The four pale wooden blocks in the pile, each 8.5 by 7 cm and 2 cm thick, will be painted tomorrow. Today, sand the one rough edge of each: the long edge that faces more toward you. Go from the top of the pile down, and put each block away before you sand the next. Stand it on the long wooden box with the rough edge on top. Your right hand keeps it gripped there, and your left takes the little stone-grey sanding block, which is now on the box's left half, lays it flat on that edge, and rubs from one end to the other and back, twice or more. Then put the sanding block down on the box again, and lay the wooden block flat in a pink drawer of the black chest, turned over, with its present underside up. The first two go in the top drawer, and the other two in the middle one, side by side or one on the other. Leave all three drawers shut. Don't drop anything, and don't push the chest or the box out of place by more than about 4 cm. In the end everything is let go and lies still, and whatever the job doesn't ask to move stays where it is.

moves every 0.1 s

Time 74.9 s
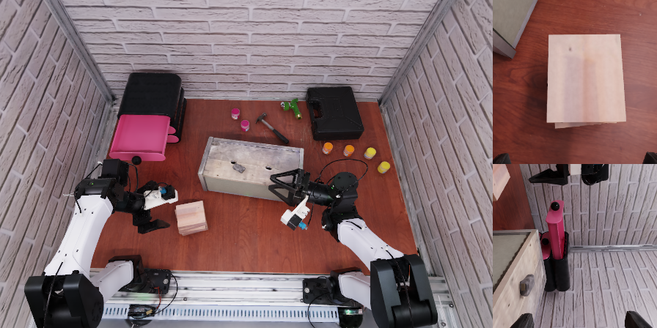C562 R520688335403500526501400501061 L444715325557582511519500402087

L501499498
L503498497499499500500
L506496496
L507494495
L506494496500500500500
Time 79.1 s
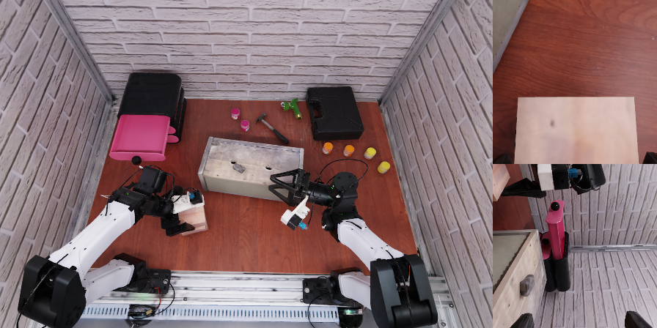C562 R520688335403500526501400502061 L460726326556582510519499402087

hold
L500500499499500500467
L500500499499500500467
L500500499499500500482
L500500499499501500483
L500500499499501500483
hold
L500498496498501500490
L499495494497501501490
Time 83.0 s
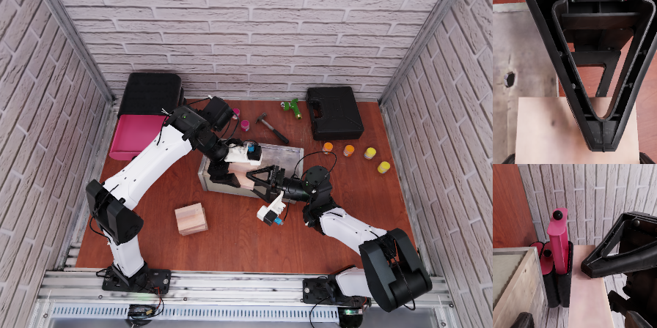C562 R504690338403501523499400503061 L500688343555582485476498403072

R498493503 L498499499
R499496502
R500499501 L499502500
R499499501 L499503500
L499503500
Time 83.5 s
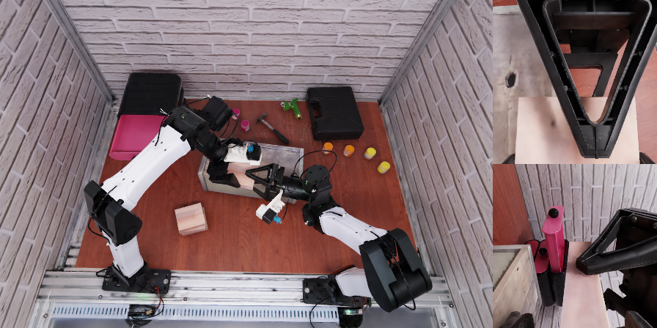C562 R503688339403500524500400501061 L500688342556582485476498403072

L499503500
hold
hold
hold
hold
R500501500500500500460
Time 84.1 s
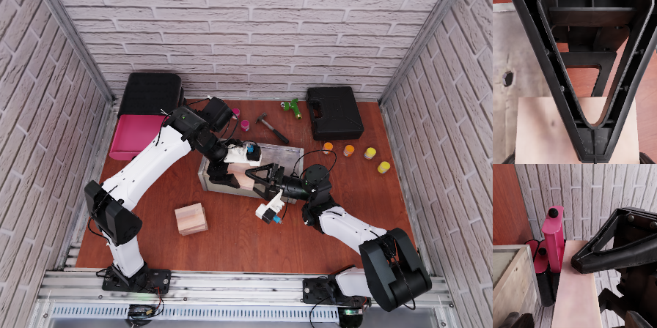C562 R503688339403500524500400501052 L500688342555582484476498403072

R500500500500500500460
R501500500500500500465
R501500499500500500486
R501499499500500500488
R501499499500500500488
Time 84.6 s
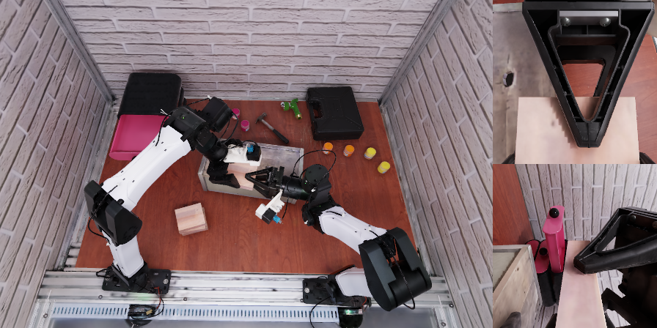C562 R503689339403501524500400502021 L500688342555582485476498403072

R501499499500500500488
L500500500500500501517
L500500500500500501517
L500500501500500500514
R500497499
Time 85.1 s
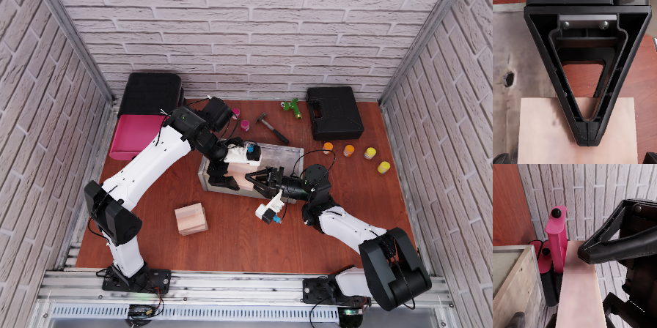C562 R503689339403502524499400503021 L500688342555582485476498403087

R500496499
R500496499
R500497499 L495498499499501501500
R500496499 L490496497499503500500
R500497499 L480492499499505497500
R500497500 L470490501498506495500
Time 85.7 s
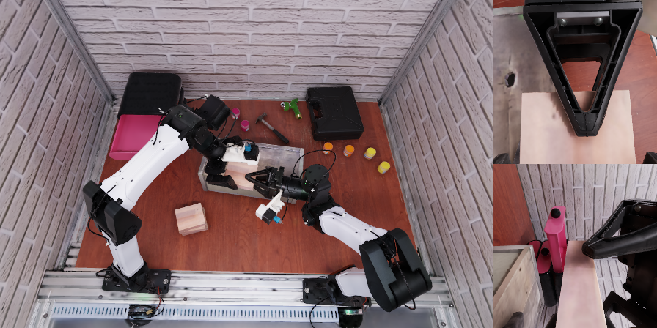C562 R503689339403501524499400503021 L498687343557581484474499403087

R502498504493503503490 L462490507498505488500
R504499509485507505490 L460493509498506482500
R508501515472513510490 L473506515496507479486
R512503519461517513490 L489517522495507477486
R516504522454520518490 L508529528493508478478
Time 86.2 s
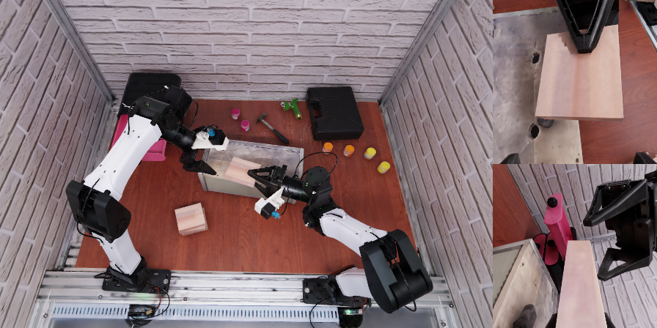C562 R505689342406501533507403522021 L484684351570569483473504404074

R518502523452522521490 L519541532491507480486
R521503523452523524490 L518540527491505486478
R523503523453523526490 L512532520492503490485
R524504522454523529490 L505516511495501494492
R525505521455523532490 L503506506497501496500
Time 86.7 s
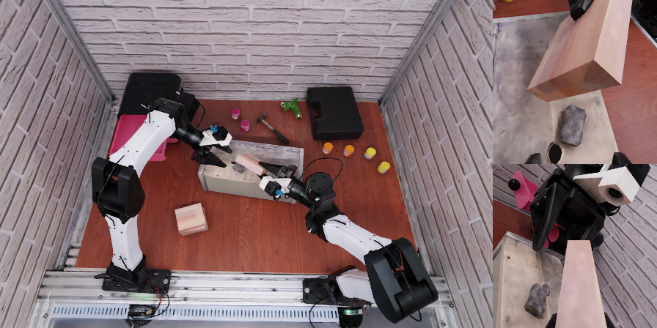C562 R512689349419501559546438563021 L490696360579555473468500405046

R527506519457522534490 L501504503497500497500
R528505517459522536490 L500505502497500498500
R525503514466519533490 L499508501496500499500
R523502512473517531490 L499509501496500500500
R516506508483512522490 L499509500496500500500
